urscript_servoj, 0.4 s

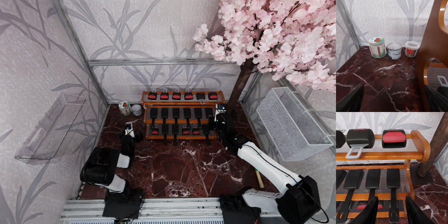R joints 29 73 55 -9 25 13, 379 -172 258, 91 3 -42, 3 -100 -1, 47. L joints -3 88 12 62 -13 -2, 361 321 112, 96 17 -23, 17 -99 -2, 93. Camera -125 51 905, 63 5 -77, 6 -100 -1
servoj([0.5136, 1.2755, 0.9532, -0.1630, 0.4324, 0.2183]) # right
rq_move(127) # right
servoj([-0.0443, 1.5288, 0.2087, 1.0860, -0.2229, -0.0360]) # left
rq_move(0) # left

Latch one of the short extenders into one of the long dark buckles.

servoj([0.6257, 1.5112, 1.4228, -0.4371, 0.5199, 0.2602]) # right
rq_move(129) # right
